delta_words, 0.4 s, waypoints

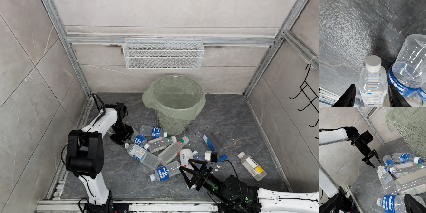R 121 666 251, -77 5 64, 53 61 59, 92. L -171 792 421, 15 98 -11, 52 1 85, 47. Camera 874, 1 76 65, 100 -1 0

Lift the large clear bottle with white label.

R right 0 L left 3 down 53 away 2 tipaway 0 close 1
